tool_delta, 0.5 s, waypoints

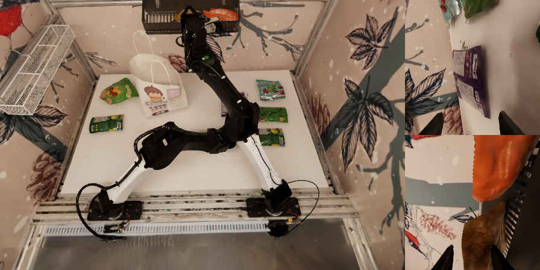R -56 439 805, -8 -17 98, -1 99 17, 43. L 132 803 581, 22 37 90, -8 93 -36, 60. Camera 855, -1 85 52, 100 2 0

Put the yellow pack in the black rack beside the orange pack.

R494515502496497498501 L500500500500500500501
